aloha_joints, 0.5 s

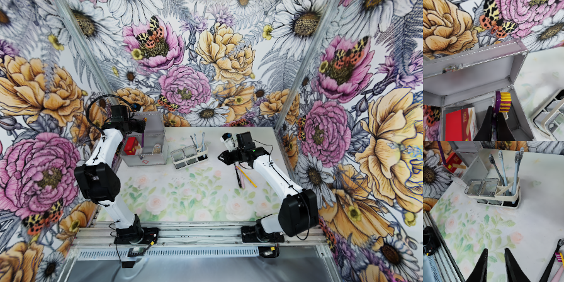R joints 19 80 65 -35 -29 -1, 321 -111 218, 38 64 -67, 59 -73 -36, 24. L joints 8 104 100 -36 15 15, 512 327 272, 76 -16 -63, -24 -97 -3, 6. Camera -149 -51 902, 65 -1 -76, -1 -100 0
[0.134, 1.819, 1.741, -0.637, 0.262, 0.270, 0.06, 0.327, 1.394, 1.140, -0.618, -0.510, -0.019, 0.26]

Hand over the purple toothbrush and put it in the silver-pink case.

[0.142, 1.874, 1.625, -0.493, 0.196, 0.342, 0.00, 0.200, 1.531, 1.227, -0.951, -0.399, -0.328, 0.26]
